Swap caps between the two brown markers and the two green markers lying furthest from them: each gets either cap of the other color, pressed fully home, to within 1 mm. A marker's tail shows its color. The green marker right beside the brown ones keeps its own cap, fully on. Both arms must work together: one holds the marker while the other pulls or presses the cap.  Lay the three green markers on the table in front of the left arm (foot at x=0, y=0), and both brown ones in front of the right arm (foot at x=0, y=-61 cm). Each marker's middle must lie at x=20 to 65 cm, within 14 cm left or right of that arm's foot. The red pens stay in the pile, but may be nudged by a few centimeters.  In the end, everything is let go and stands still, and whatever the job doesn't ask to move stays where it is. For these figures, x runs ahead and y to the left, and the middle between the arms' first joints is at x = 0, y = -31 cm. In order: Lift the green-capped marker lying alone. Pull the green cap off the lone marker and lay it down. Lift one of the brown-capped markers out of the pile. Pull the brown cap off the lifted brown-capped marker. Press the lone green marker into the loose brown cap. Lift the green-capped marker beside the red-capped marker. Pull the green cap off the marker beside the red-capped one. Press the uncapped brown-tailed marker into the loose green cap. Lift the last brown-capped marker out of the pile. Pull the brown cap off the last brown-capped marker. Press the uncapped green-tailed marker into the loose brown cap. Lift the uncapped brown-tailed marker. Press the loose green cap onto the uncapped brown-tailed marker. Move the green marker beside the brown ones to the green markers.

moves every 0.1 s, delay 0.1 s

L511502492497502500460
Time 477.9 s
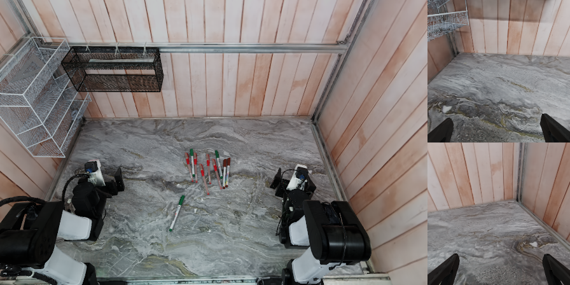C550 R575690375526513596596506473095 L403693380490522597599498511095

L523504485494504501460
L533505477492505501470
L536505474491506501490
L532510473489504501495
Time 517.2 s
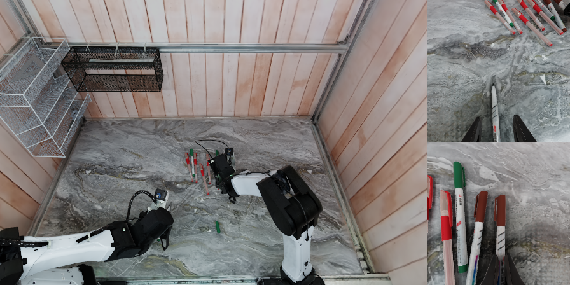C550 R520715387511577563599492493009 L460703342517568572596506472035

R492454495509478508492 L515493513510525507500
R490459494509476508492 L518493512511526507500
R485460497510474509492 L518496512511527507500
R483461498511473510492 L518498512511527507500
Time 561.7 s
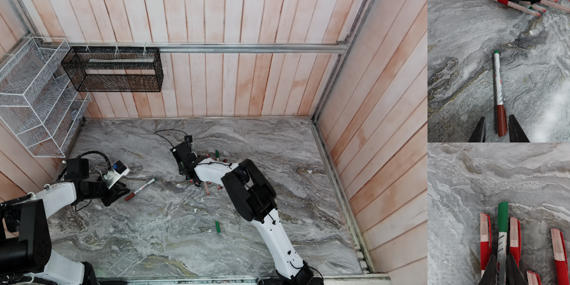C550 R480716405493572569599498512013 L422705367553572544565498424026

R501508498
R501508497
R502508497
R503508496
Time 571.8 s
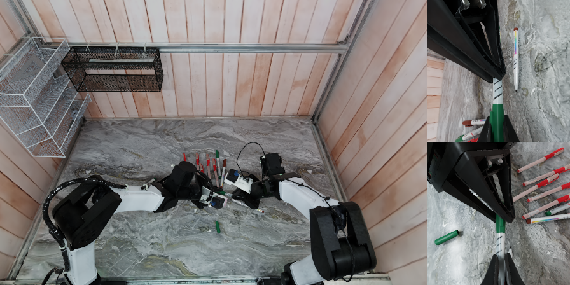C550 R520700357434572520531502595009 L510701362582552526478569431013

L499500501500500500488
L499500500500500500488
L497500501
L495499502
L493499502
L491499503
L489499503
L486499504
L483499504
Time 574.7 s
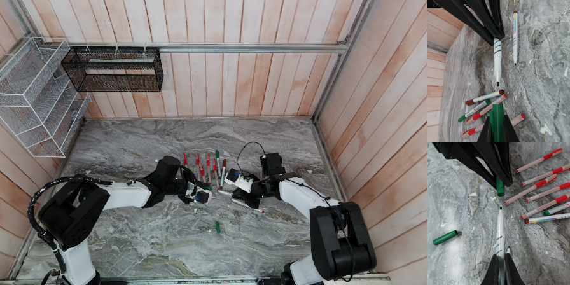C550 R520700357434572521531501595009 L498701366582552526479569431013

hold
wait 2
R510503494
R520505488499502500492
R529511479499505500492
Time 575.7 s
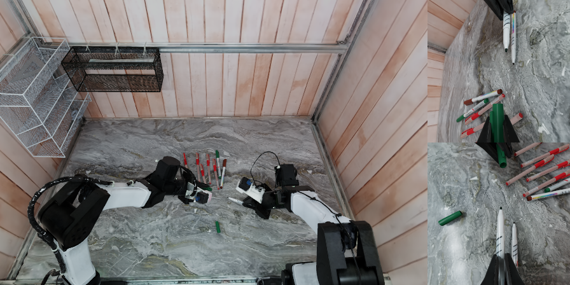C550 R530703350435572526538501592009 L498701366581552526478568430013

R516534483
R508534491
R502528498
R501524500
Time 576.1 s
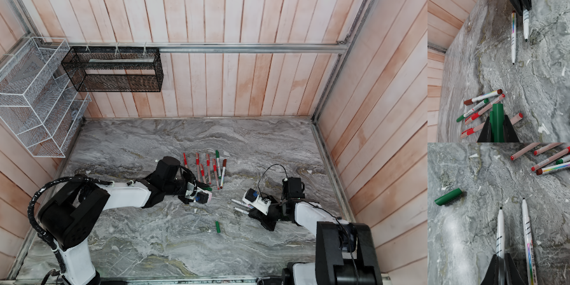C550 R535713344436572526541504591009 L498701366581552526478568430013

R502514501
R502508500
R502506498
R501507495
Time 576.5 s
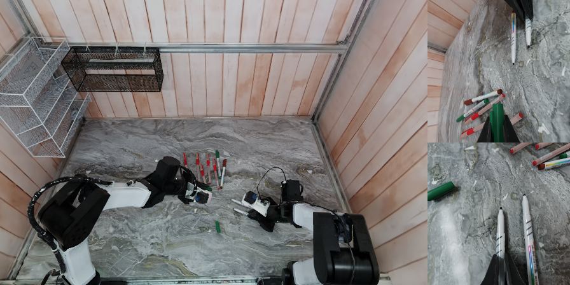C550 R535716346436571528541501591009 L498701366581552526478568430013

R501507494498500500518
R502507493497500500518
R502505493497500500514
R501503496
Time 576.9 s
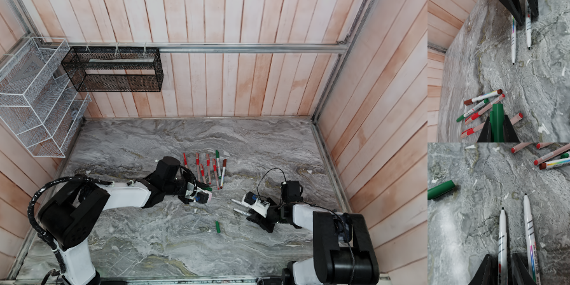C550 R535717345436571528540501591025 L498701366581552526478568430013

R500494496
R500486496
R501475498
R502465502
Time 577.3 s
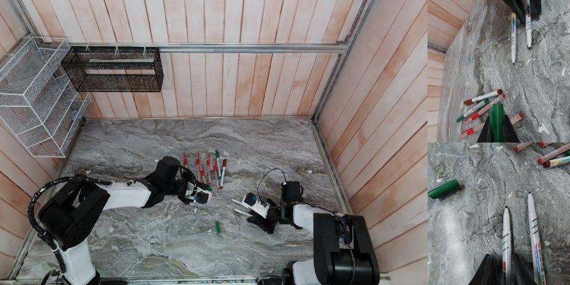C550 R535716344436572526540502592025 L498701366581552526478568430013

R508470508500500499521
R513481508499501500521
R516491506497500500511
R513495504497499500500
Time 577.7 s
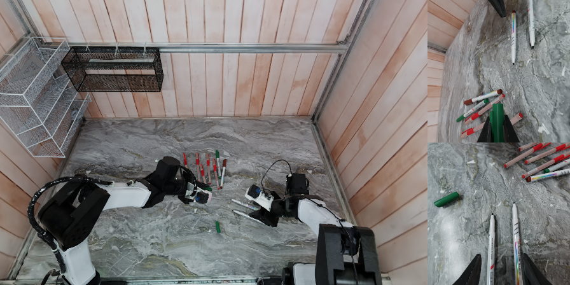C550 R538708347436571529541500591045 L498701366581552526478568430013

R508494504
R506494504
R506496504
R508497506
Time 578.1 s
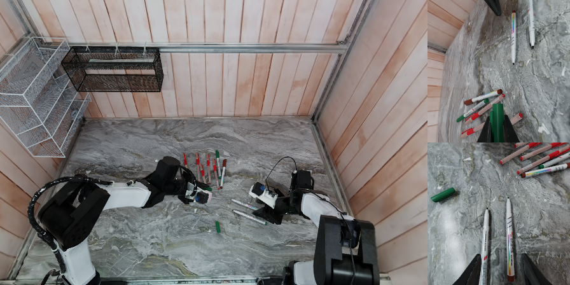C550 R541707349436572528541501591045 L498701366581552526478568430013

R508497506
R508496507
R506495505
R503495504
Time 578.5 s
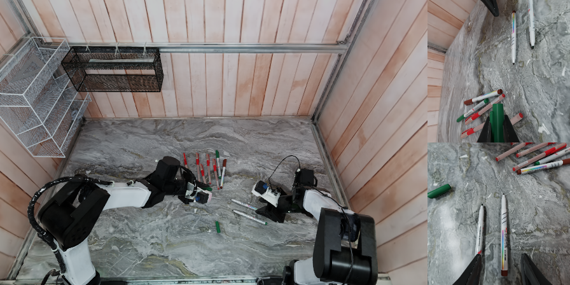C550 R543707350436572527541501591045 L498701366581552526478569430013

R501496502
R500496501
R500496501
R501496501
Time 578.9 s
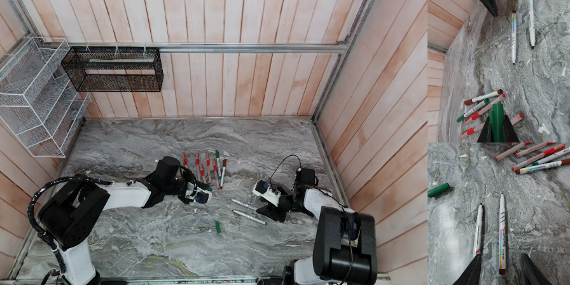C550 R544707350436572527540501592045 L498701366581552526478569431013

R500496502
R500498501
hold
hold
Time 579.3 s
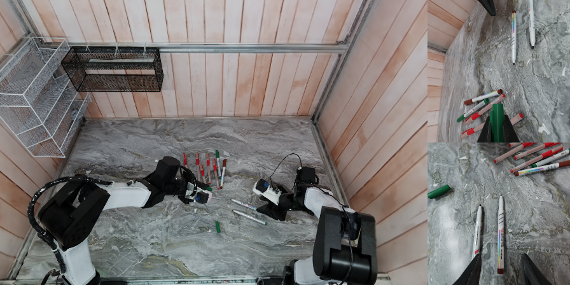C550 R544706351436572527540501592045 L498701366581552526478569431013

hold
hold
hold
R491505504500500500482
R482510507500499500482
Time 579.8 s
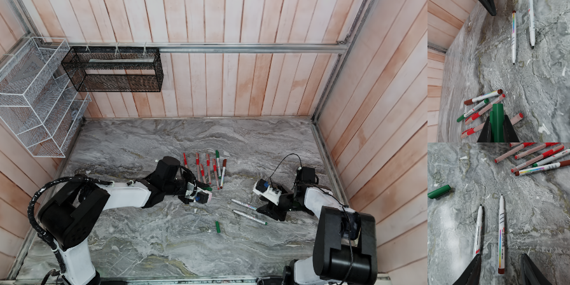C550 R544706351436572527540502592041 L498701366581552526478569431013

R477517510500500500490
R478522510
R487525508
R494524507500503498500
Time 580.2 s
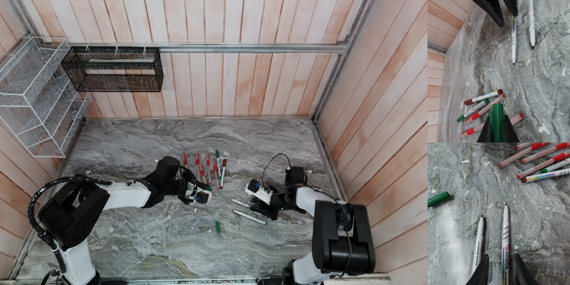C550 R537711352433571524537503593028 L498701366581552526478569431013

R499522506501503497500
R500521504502502497500
R501516502502502497500
R502511501501502497500
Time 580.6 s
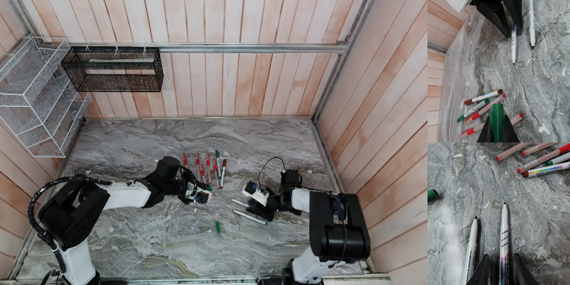C550 R535716354433570525538504592028 L498701366581552526478569431013

R502507501501502497500
R502507499500502497500
R502507498499501497500
R502508497499501497500
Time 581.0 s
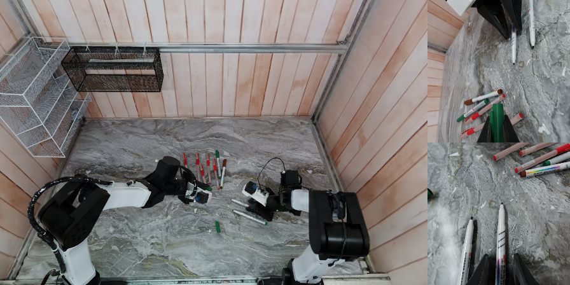C550 R535717355433570526539502592028 L498701366581552526478569431013

R501505497499501497500
R501503497499501497500
R502503496498501497472
R502503495498501497472
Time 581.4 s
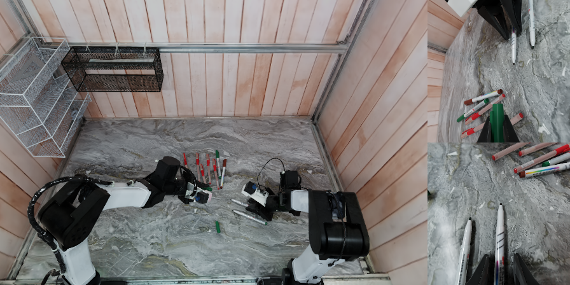C550 R535717355434570527539501592019 L498701366581552526478569431013

R503503495498501497490
R503503495498501497492
R503503495498501497492
R503503495498501497492
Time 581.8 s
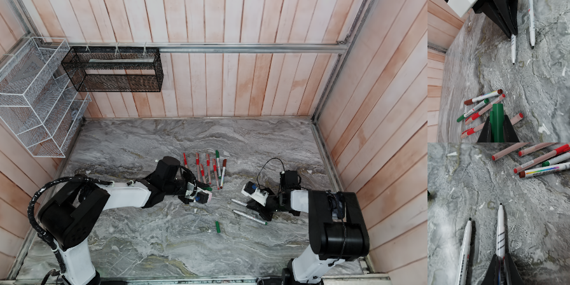C550 R535717355434570527539501592009 L498701366581552526478569431013

R503495496498501498492
R502485497
R501476498
R500468502
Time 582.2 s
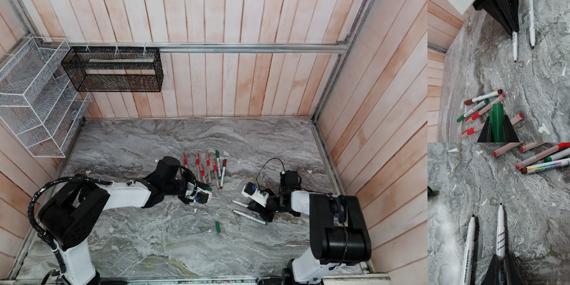C550 R536716353436573526540502592009 L498701366581552526478569431013

R494459507502498501492
R488454509502497502492
R488464507502498503492
R481475506501497503492
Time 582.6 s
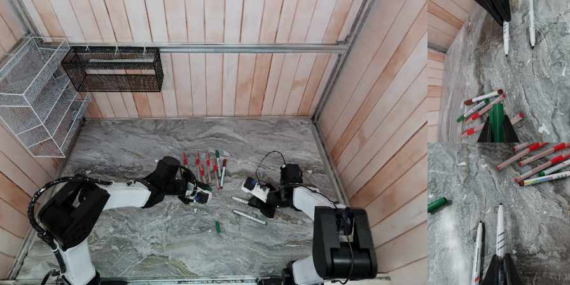C550 R534705354437574525538501592009 L498701366581552526478569431013

R477485505500497503492
R474485509501496503492
R477483514503497503492
R482485516504498503492
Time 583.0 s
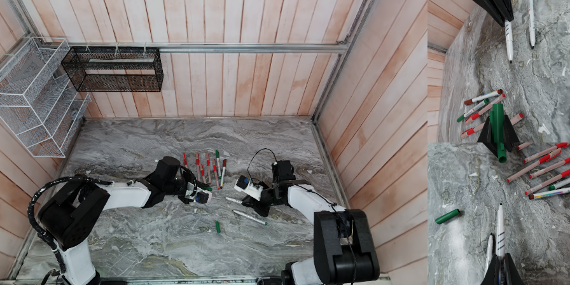C550 R528704352436574520534504594009 L498701366581552526478569431013

R484486515504498503492 L500501501
R486487515504498503492 L500501501500501499490
R486486516505498504492 L501501502
R486486516505498504492 L501502502500502499490
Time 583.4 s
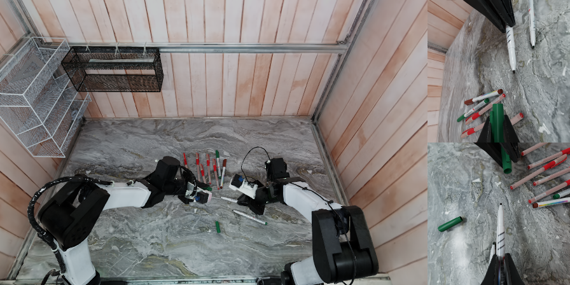C550 R525704353436575518533505594009 L497701366581552526479569431013

R486486515505498504492 L502504501499503499490
R485486515505498504492 L503504501499504498490
R488486515505499504492 L503505501499503499490
R491487515505499504492 L504504501
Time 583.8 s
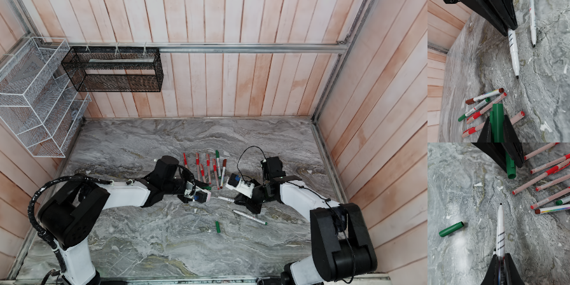C550 R522703353436575517531505595009 L497701366582551526479569431013

R494487515505500504492 L504502500
R494487515506499504492 L504502500
R494487515506499504492 L504501500
R494487514506499504492 L504501501
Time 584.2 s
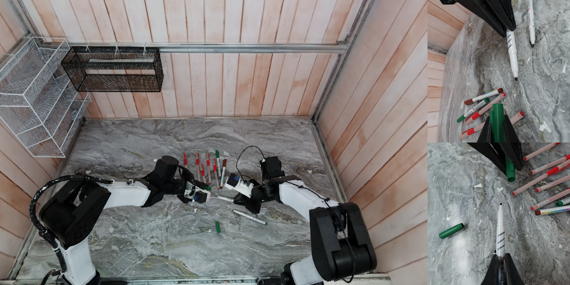C550 R522703353436575517531505595009 L497702366582551525478569431013

R494488512505499504492 L503500501
R495492507503499503492
R496495502
R497497500
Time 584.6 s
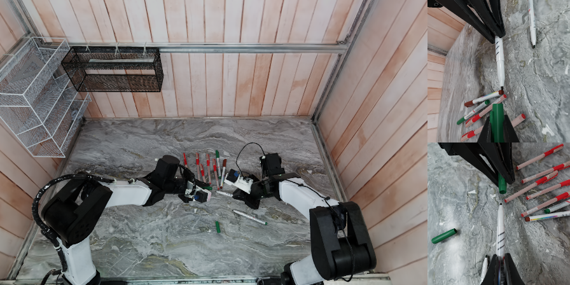C550 R521701357435573521531501595009 L498702367583550524478569431013

R498498499
R499499499
hold
hold
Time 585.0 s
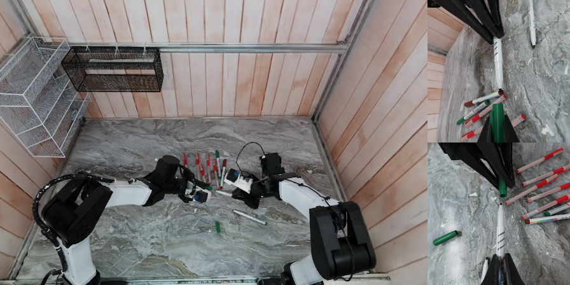C550 R520700357434572520531501595009 L498702367583550524478569431013

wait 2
L502501498500500499490
L504501496499500498490
L505501494499500497490
L505502493499500497490
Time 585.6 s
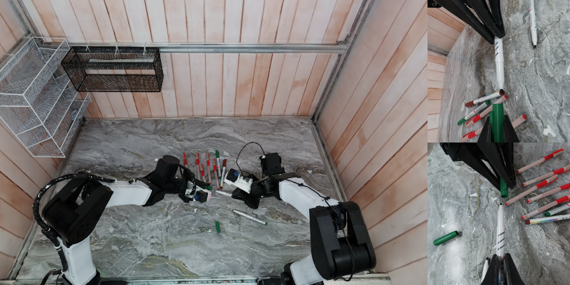C550 R520700357434572520531502595009 L498701367583550524479570432013

L504503492
L502506491
L500507491497500500490
L500507492497500500490
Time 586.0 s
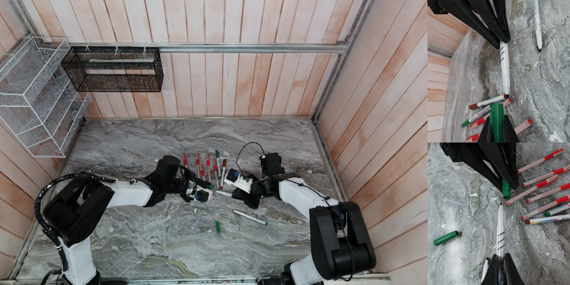C550 R520700357434572520531502595009 L499700367585547525480571433013

L499507492496500501490
L499508492496500501490
L499507493497500501490
L499505495
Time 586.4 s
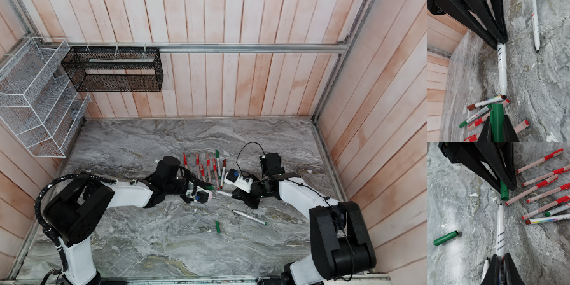C550 R520700357434572520531502595009 L499701366585547524480570432013

L500502497
hold
hold
hold
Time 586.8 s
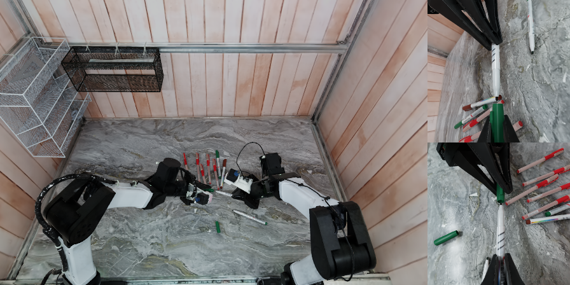C550 R520700357434572520531502595009 L499702365584548523480569431013

hold
R500500500500500500507 L501499500500500500507
L502499500
hold
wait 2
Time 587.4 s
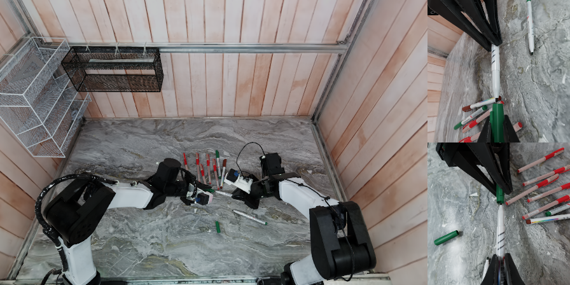C550 R520700357434572520531502595009 L500702365584548523480569430013

hold
L502499501
L504499501
L506499500
L507499500
L509498500
R500499502 L511498499
R500499502 L511498499
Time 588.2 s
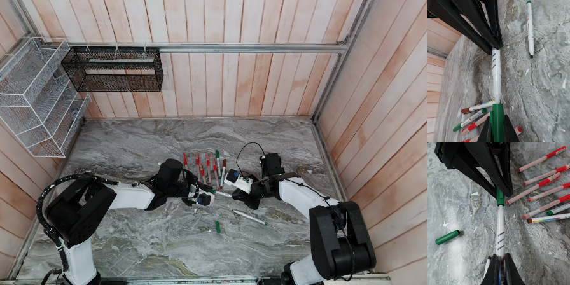C550 R520700356434572519531503595009 L502702364584549523480569430013

R500499502 L511499499
R500499502 L512499500
R501500502 L511499500
R501500502 L511500500
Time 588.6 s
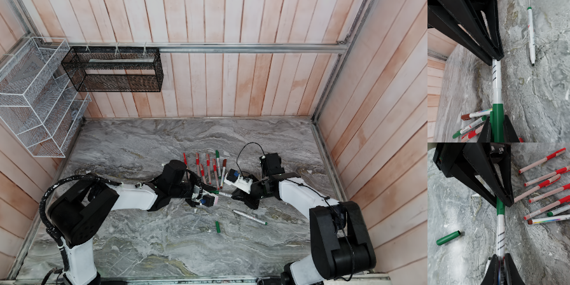C550 R520700356433572519530503595009 L505702363585548523480569430013

L513500499
L514500498
L510500499
L509500499
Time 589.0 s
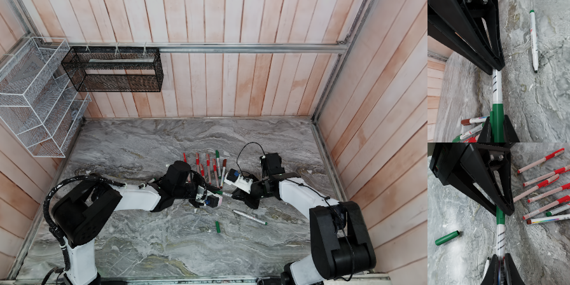C550 R520700357433572520531502595009 L508702362584548523480569430013

L512500498
L514499497
L513498496
R497498499 L512497495
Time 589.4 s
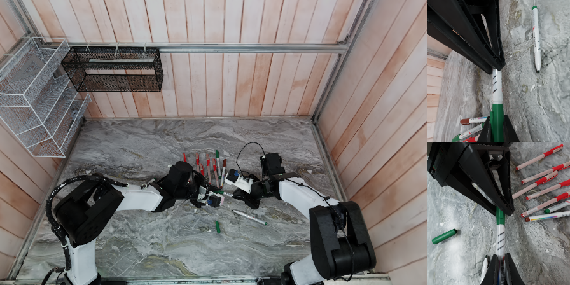C550 R521701357435573521532501595009 L508703363583549525481569430013

R496498498 L511497495
R496498498 L511496495500502498500
R496498498 L510496495500503498500
R496498498 L510496494500503498500
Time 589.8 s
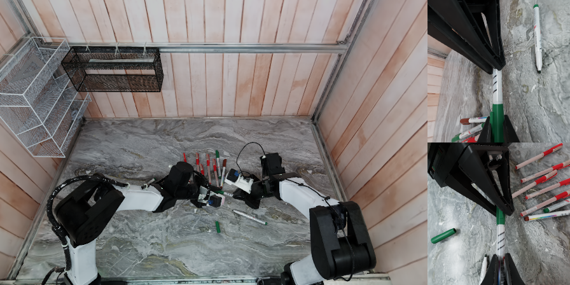C550 R521701357435574521532501595009 L509703363583549526481569430013

R496497498 L510496495501503498500
R496497498 L509496495501503498500
R496497498 L507496495501503498500
R495497499500498503500 L506495495501503498500
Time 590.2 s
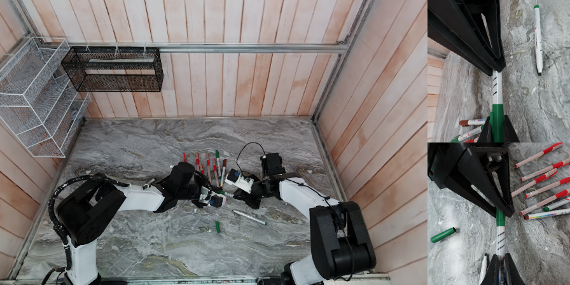C550 R522701357436574521532501595009 L510703363583550526481568430013

R495497499500498503500 L506495495501503498500
R495497499500498502500 L506495496501503498500
R495497499 L506495496501502498500
R495497499 L506495496501502498500
R495497499 L506495496501502498500
R495497499 L506495496501502498500
R495497499 L506495496501502498500
R495497499 L506495496501503498500
R495497499 L506495496501503498500
R495497499500498503490 L498495499501502498490
R495497499 L490496502
R495497499 L484496504
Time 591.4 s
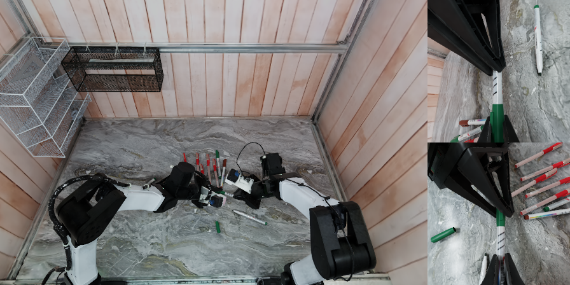C550 R522701357436574521532502595009 L510703363583550526481568429012

R495497499 L479496505
R496497499 L480497504
R497498498 L482497504
R499498498 L483498504
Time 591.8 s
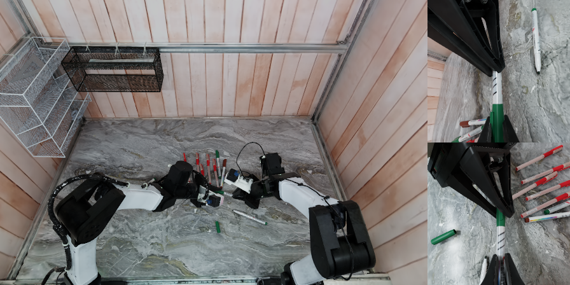C550 R521701357435573520531502595009 L509703363585548523480569430012

R499498498 L484498504
R499498499 L484498504500498500525
R500498499 L484498504500498500525
R502500500 L486499504500498501518
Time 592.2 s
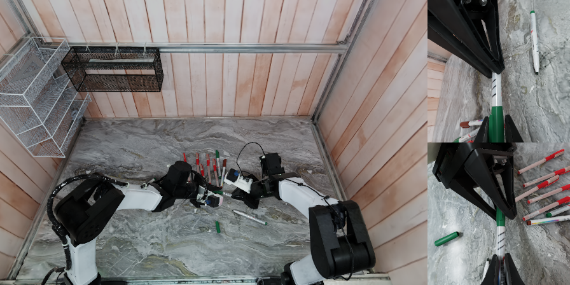C550 R518698356429568518527504596009 L508703361585548521480568430035

R510507502500504494492 L489497508502497501500
R512510503500505492492 L493496507502497501500
R512510503500505492492 L497499503
R523510501500505492492 L487492504500495501500
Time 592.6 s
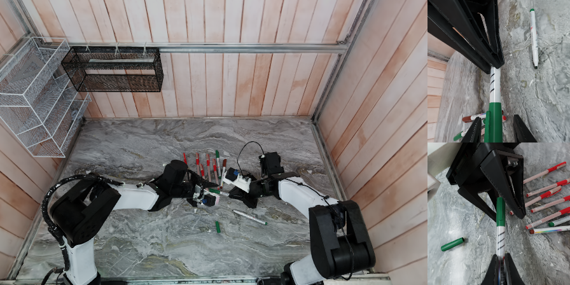C550 R517698356429568518527503596009 L506701363586546523481570431036

R532509500499505493492 L476484505499491502500
R532508497499504494492 L474480506500490501500
R534510502499503495492 L469482510500487501500
R534511508499502496492 L463493510498485501500
